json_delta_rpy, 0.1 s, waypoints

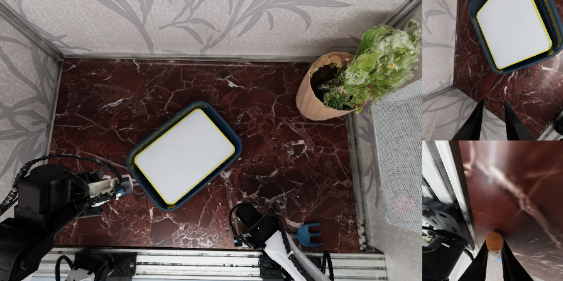R 91 -252 21, -22 -36 -91, 96 11 -27, 21. L 270 231 246, 47 -13 -87, -87 -24 -43, 29. Camera 252 -37 828, 20 0 -98, 2 -100 0

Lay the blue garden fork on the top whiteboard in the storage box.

{"right": {"position": {"x": 33.8, "y": 16.5, "z": 46.7}, "rotation": {"roll": 0.6, "pitch": -0.6, "yaw": 0.4}, "grip": 0.00}, "left": {"position": {"x": 0.3, "y": -0.3, "z": -0.2}, "rotation": {"roll": 0.1, "pitch": 0.0, "yaw": 0.1}}}
